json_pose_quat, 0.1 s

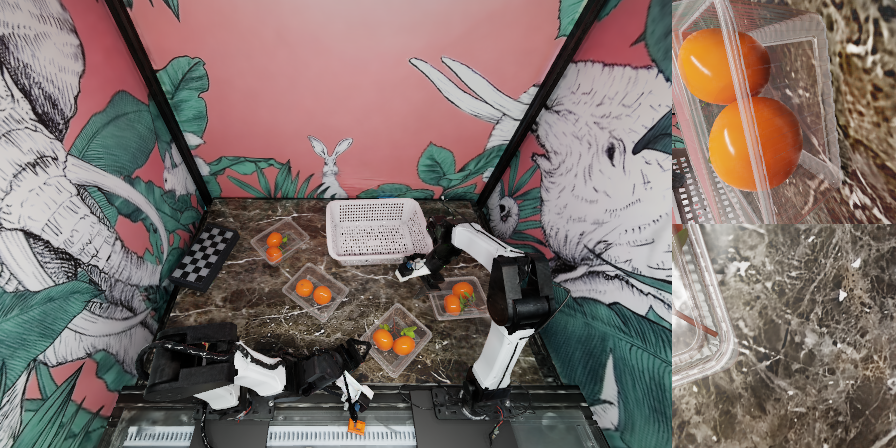R 299 -178 95, -21 49 -85, 93 38 -1, 80. L 110 -15 60, 47 -73 -49, -21 45 -87, 79. Camera -122 61 882, 64 -1 -77, 0 -100 1
{"right": {"position": [0.299, -0.178, 0.095], "rotation": [0.233, -0.536, -0.797, -0.151], "gripper": 0.080}, "left": {"position": [0.110, -0.015, 0.060], "rotation": [0.159, -0.214, 0.836, -0.480], "gripper": 0.079}}

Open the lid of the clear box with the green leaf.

{"right": {"rotation": [0.233, -0.537, -0.797, -0.150]}, "left": {"position": [0.114, -0.031, 0.097], "rotation": [0.154, -0.219, 0.796, -0.543], "gripper": 0.080}}
